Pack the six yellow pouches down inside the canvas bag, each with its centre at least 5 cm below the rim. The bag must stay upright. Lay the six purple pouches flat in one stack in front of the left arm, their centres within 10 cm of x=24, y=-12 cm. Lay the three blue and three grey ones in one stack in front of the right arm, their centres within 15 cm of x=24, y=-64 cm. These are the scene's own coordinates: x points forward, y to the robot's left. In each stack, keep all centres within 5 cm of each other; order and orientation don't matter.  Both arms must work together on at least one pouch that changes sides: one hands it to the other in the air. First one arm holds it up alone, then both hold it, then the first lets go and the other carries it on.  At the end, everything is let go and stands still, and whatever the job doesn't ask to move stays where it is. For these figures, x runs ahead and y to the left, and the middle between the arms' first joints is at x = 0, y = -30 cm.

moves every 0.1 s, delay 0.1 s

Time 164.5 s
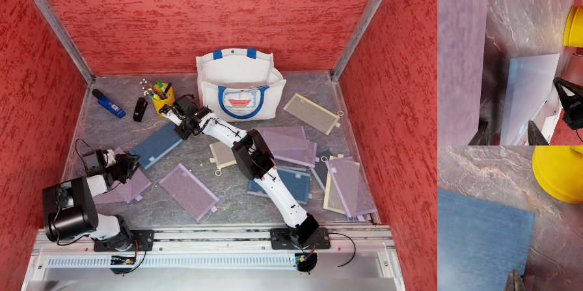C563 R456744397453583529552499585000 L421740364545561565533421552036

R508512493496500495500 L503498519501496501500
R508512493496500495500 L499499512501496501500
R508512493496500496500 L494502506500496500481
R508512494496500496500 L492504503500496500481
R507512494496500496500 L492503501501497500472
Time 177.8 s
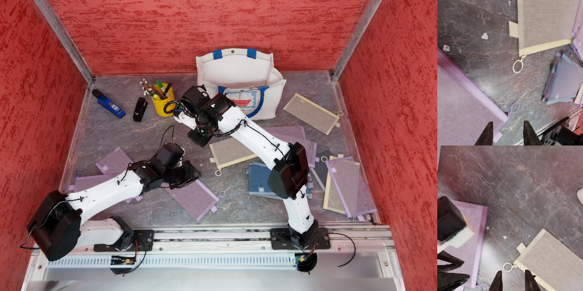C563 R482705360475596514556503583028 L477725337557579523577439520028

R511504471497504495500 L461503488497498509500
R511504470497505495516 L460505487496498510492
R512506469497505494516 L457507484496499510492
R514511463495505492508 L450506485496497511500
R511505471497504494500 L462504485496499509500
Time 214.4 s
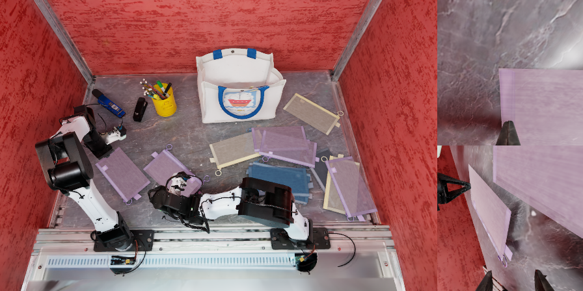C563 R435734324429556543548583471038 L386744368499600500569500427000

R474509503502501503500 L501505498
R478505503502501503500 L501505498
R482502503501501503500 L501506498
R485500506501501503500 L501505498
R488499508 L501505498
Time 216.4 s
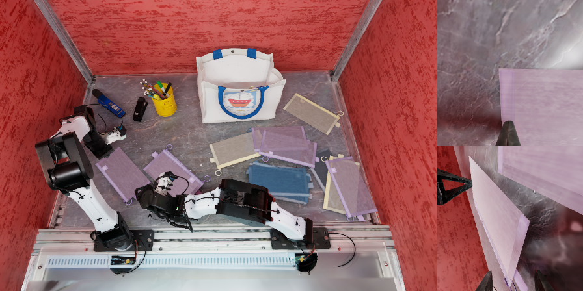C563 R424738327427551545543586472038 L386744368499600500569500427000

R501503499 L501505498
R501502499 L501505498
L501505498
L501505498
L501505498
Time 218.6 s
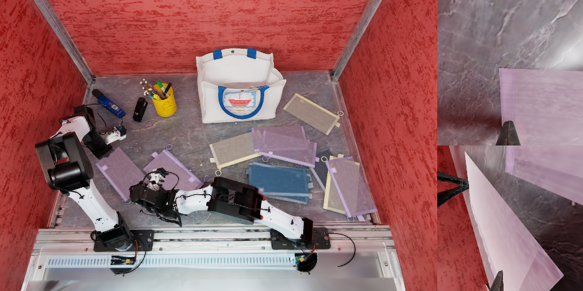C563 R415739332427551546542586471015 L386744369498600501569502427000

R505508495501499498485 L503500496
R511520491500496491491 L506495493497500497500
R514520491499496488494 L505481492496500496500
R516516491499496488500 L503468492496500496500
R512497495501497490500 L501456495497500497500
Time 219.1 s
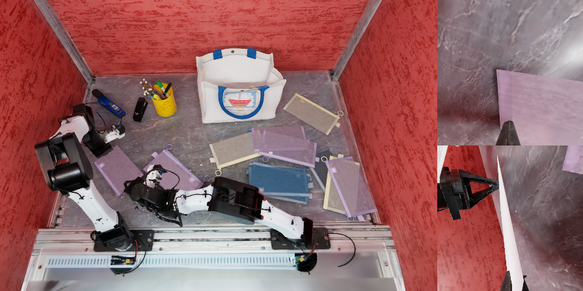C563 R412730335422538550530592475004 L385742369498600501569502427000

R509480500502497493500 L498448501
R508476500501498494497 L498458500
R506476499501498496497 L500470496
R505476499 L501480493
R505476499 L500483495
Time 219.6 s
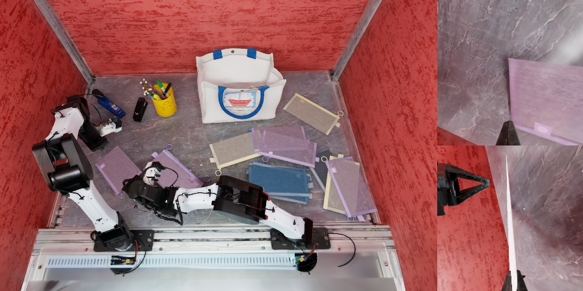C563 R413726334423541549535591478002 L385733370499600499568499427000

R504474499500499500498 L499483498
R503473500 L499483499
R502472500501500502498 L498484501
R502470501501500503498 L498488502
R502468501501500504498 L499494502
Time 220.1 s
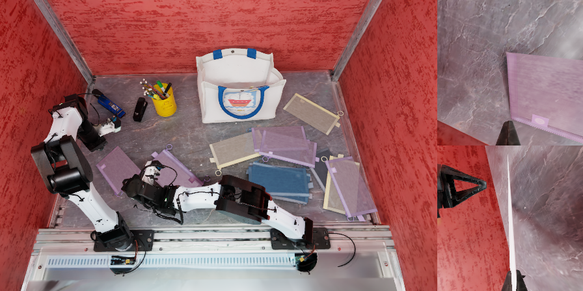C563 R413724334424543548537590478002 L385729369499600500568501427000

R501467501501500504498
R501468501501500505498
R500469501501500505498
R500469501502500505498
R500469501502500505498
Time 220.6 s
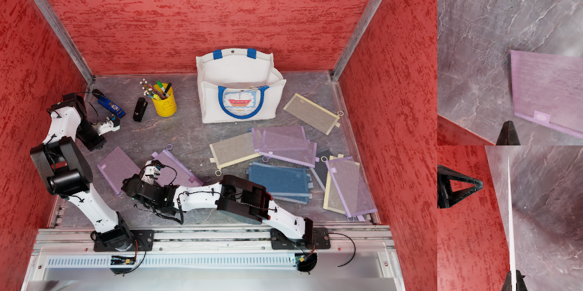C563 R413723334424544548538590478002 L385728369499600500568501427000

R500469501501500505498
R500469501501500505498
R500471501501500506498
R499478502501500505498
R499490502
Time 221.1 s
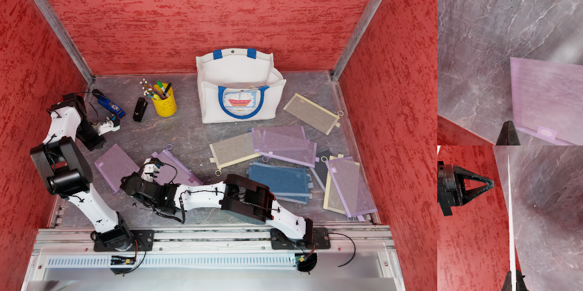C563 R414716333422540548535591479002 L385728369499600500568501427000

hold
R499504501
R499504500
R499504500
R499504500
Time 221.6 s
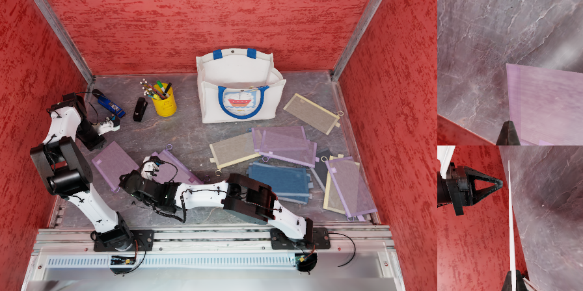C563 R414714334422539549533592479002 L385728369499600500568501427000

R500505500
R500506500
R500506500
R500506499
R500506500
R514504499 L514496500499497497500
R527501498 L528490500498495494500
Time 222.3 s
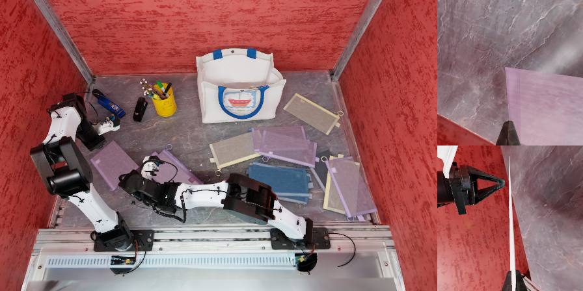C563 R413714334421538549533592480002 L385728369499600501569501427000

R529499498 L528489499497495494500
R533484500 L537488498497493492514
R533471500501499505498 L540488494496491491506
R541472499501498505498 L546488492496489489500
R531477499501499504498 L537487493497491491500
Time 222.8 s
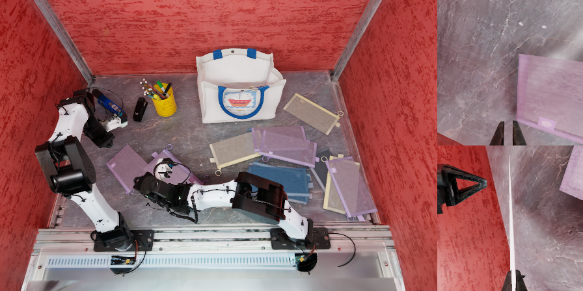C563 R428718333423543548537590478002 L398726370508600498572493431002

R531482498501499504498 L538486494497490491506
R533488496501498503498 L540485494498489491506
R543492495 L546484494498488490500
R532488498 L538485495499490492500
R531486499502499504498 L539486493498489491500
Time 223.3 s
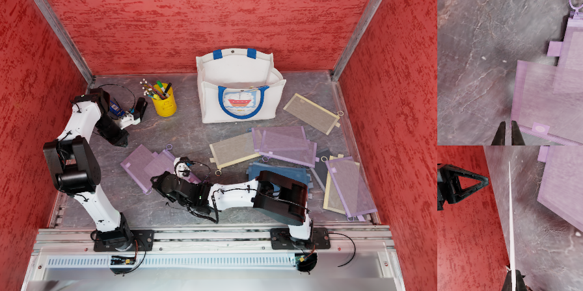C563 R443717333423544547538590478002 L414725370518598496577483438006

R533488497502498504498 L540488492497488490500
R542495496 L546489492496488489500
R532493498 L538491491497490491500
R525492498501499503498 L538492492497490491509
R523495497501498503498 L540492493498489491509
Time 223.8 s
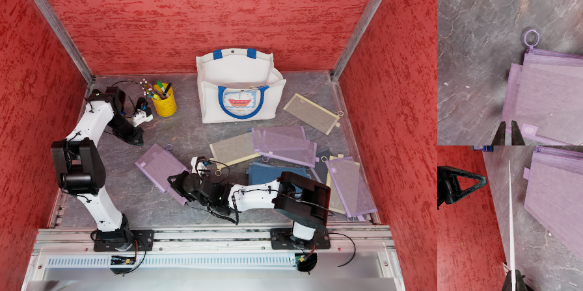C563 R455716333422542547536591480002 L428723369529596494580473447010

R529500496 L545492495498488490505
R524499498 L537492496499490491500
R516497498 L538492497499490490505
R511496497501498503498 L539493498499489490505
R512499497 L545493497499488489500
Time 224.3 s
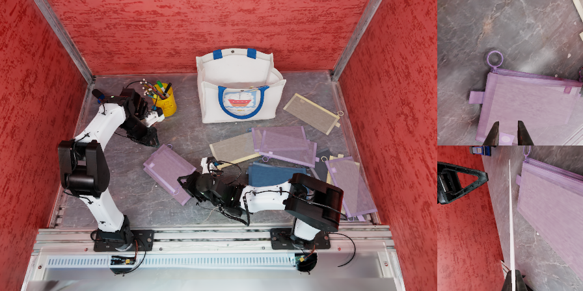C563 R463718332422542546537591480002 L443723368538592494583463458019

R511499498 L537493498499491491500
R507500498 L538492499499490490500
R503501498 L539492501500489490500
R502505498 L545494500499488489500
R502506499 L537493499500491491500
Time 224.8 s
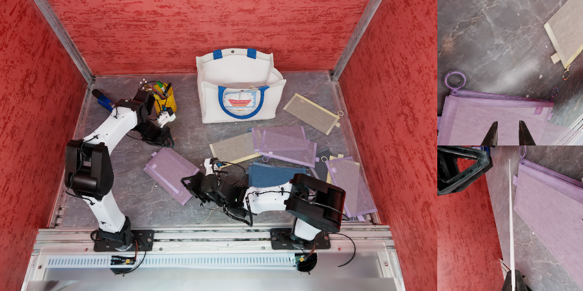C563 R465719332420540546535592481002 L458724367548588495582453468019

R503510498 L538492501500490490509
R503511498 L539492502500489489509
R503512498 L544493502500488488505
R503510499 L536492501500491490500
R506519496499500498514 L538491503501490489505
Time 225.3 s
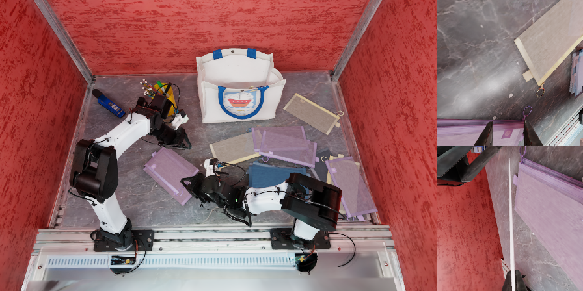C563 R465721332420539546534592481002 L474725365556583497580445477028

R509527493499500498513 L540491505501489489505
R511535491499499497510 L545493504500488488500
R509529493 L537492503500491490500
R506519495499500499508 L538493505500491489505
R503512497500500501508 L539497506499490489505
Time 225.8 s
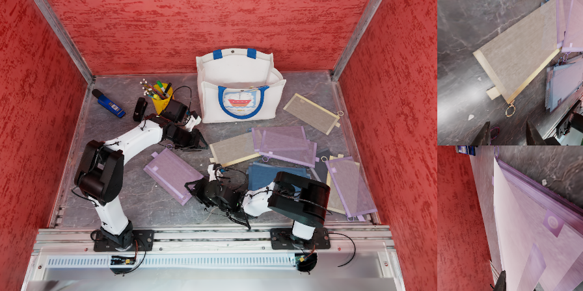C563 R468731331422543545538590480017 L488724365565576502576436486035

R504515496499500500505 L545501505499489488500
R505516496 L537503503499491491500
R505514496 L537504504498490490500
R503511497 L538503508499489490500
R503512497 L544504509499488489500
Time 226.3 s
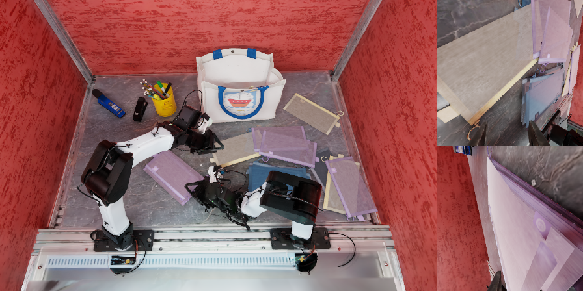C563 R468735331421542545537591480022 L504725365573568506568427496037

R504512496 L535504507500490492500
R504509496 L536503506500489491500
R504506497 L538501509500488490500
R504506497 L542503510500487489500
R504506497 L534503509500489491500
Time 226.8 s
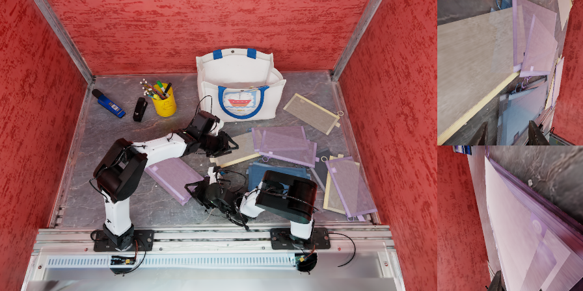C563 R468735331421542545537591480022 L517728364578562510562422505037

R504507496 L532498510501490491500
R504507497 L528492513503490491500
R503505497 L528490513503491491500
R501503498 L525490513504492492500
L523490511504493492500
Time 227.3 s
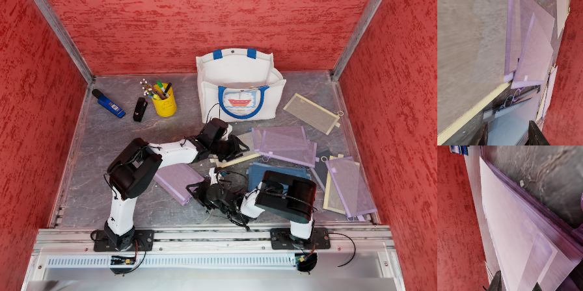C563 R469737330422543544538590479022 L527731364580558514557419512037

L519491510504494493500
L516491510503494494500
L515491510503495494500
L515491510504495494500
L516492509504495494500
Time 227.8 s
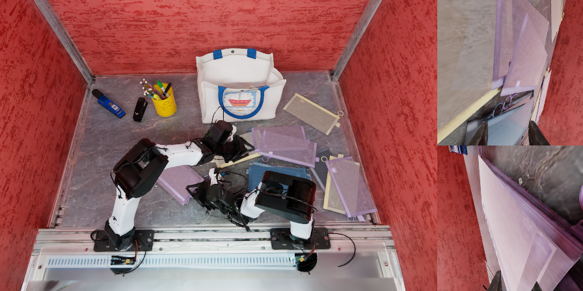C563 R469737330422543544538590479022 L531731365582555517553417515037

L513492508504496495500
L510492507504497496500
L507490508504497496500
L506490509504497496500
L506491508504498496500
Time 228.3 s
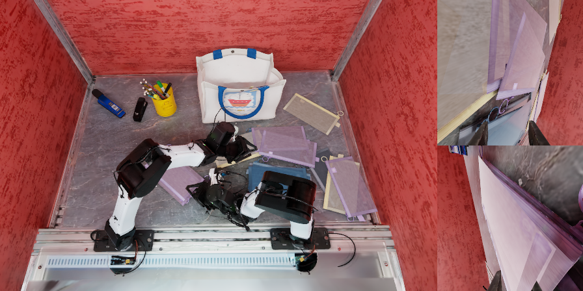C563 R469737330422543545538590479022 L533731365582554519552416516037

L506491508504498497500
L505492506504498497500
L504495504503499498500
L502498501
hold
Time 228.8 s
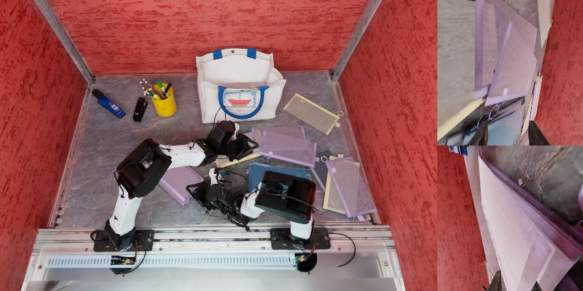C563 R469737330422543545538590479022 L535728367583550522549414514037

hold
L500502499
L500502499
hold
hold
hold
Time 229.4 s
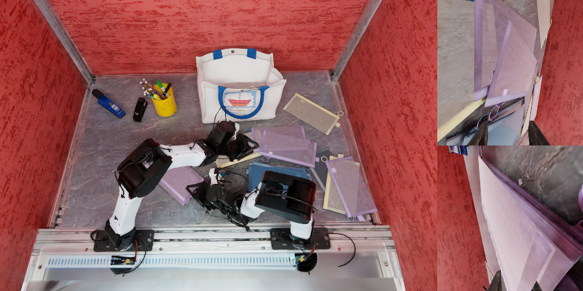C563 R469737330422543545538590479022 L535729367583551522549414514037

R501499501496500493509
R503498502492501486509 L499500499
R508495498489501481508
R517496493488501479500
R530498484489500482500
R540499477491499486500
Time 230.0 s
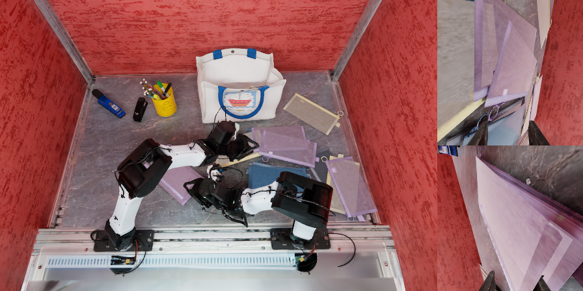C563 R470733330430558542550582472033 L535729367583551522549414514037

R533499480494499490500
R535499490497500489500
R537499501500502486500
R547499507503503482500
R553497511505503480500
